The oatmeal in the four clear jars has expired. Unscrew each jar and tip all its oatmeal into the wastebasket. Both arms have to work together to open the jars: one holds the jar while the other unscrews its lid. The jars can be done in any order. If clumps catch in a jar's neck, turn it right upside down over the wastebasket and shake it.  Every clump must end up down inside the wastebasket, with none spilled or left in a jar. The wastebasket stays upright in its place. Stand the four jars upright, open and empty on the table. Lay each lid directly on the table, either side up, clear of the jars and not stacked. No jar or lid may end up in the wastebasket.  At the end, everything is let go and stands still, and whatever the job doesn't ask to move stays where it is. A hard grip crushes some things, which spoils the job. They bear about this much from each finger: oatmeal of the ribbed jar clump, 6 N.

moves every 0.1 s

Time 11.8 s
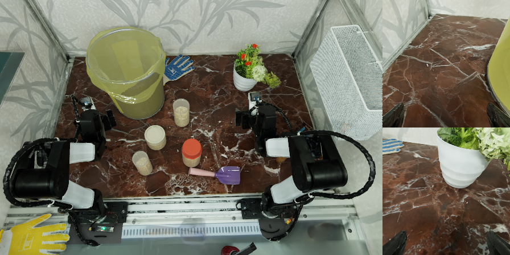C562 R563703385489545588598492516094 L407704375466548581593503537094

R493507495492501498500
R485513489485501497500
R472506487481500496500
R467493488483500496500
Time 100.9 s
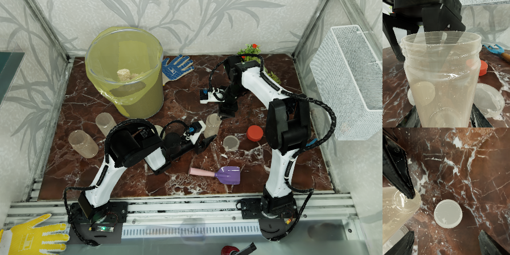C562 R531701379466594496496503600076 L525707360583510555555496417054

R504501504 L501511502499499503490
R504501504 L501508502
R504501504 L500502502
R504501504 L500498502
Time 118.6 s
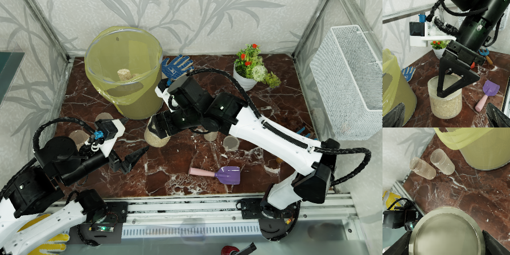C562 R481654338433571521566544561080 L468639322573526564564510424093

R502459490500498512490
R502460491500498512490
R503461491500498512490
R502463491501499511490
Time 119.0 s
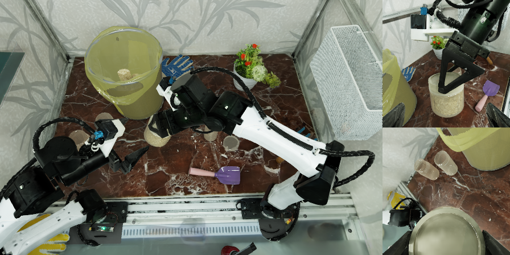C562 R481651337431570520565546560080 L468639323573525564564510424093

R501465492501499510490
R500467493501499510490
R500469494501498509490
R500470493501498509490
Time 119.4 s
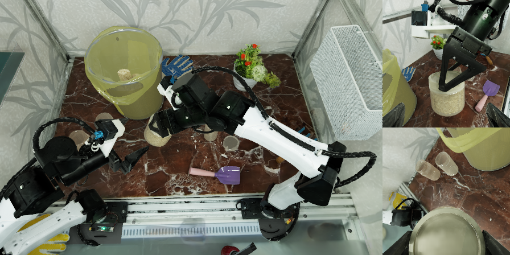C562 R482650336431569520564547560080 L468639323573525564564510424093

R500470493501498509490
R500473495501499508490
R500481496501499506490
R499492499501499503490
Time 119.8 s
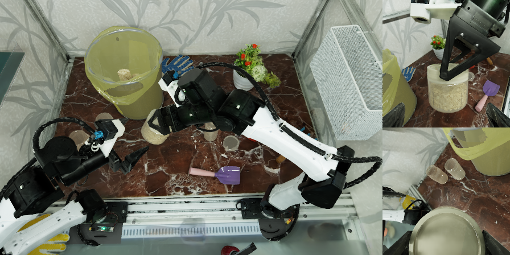C562 R482642335425563520560551561080 L468639323573525564564510424093

hold
R498504502
R498504503
R498504502
R498504502
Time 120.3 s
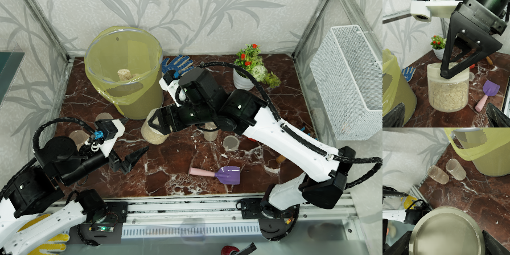C562 R482641335425563520559552562080 L468639323573525564564510424093

R498504502
R498505501
R499505501
R499506501
